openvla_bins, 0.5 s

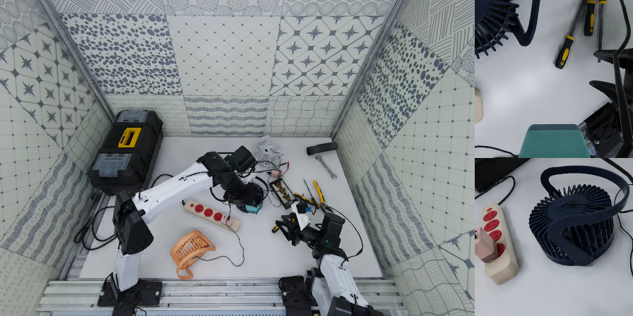R 165 235 816, -73 -27 63, 69 -30 66, 35. L 44 159 757, 46 61 64, 82 -2 -57, 40. Camera 884, 0 -62 -78

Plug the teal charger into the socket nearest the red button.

128 128 128 128 128 128 101 90 126 121 153 108 145 0
